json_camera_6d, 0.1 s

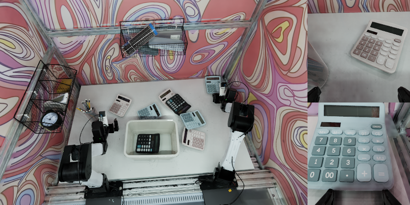R 470 -57 1213, 0 -39 92, 100 -4 -2, 55. L -289 112 1041, -4 -50 87, 100 -4 2, 95. Camera 997, -2 -56 -83
{"right": {"position": [0.470, -0.057, 1.213], "rotation": [-0.043, -0.922, -0.386, 0.999, -0.039, -0.018], "gripper": 0.055}, "left": {"position": [-0.289, 0.112, 1.041], "rotation": [-0.027, -0.865, -0.500, 0.999, -0.044, 0.023], "gripper": 0.095}}

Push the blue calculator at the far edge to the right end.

{"right": {"position": [0.460, -0.062, 1.220], "rotation": [-0.043, -0.921, -0.387, 0.999, -0.052, 0.013], "gripper": 0.056}, "left": {"position": [-0.289, 0.111, 1.041], "rotation": [-0.027, -0.865, -0.501, 0.999, -0.045, 0.023], "gripper": 0.095}}
